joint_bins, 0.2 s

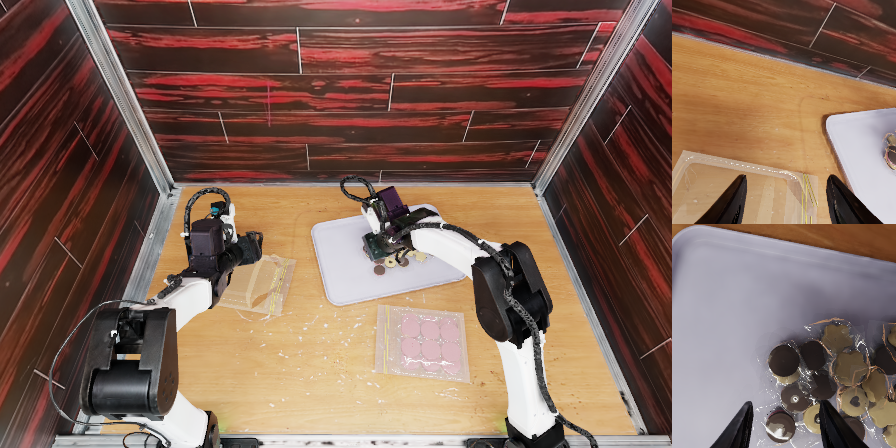R joints 28 125 97 -33 2 4, 465 -52 66, 42 20 -88, 42 -91 -1, 45. L joints -1 90 45 14 12 -15, 441 261 136, 83 -23 -51, -6 -94 33, 55. Camera -126 52 899, 63 0 -78, 0 -100 0

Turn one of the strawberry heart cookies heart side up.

127 128 128 127 127 128 131 128 128 128 129 128 128 154
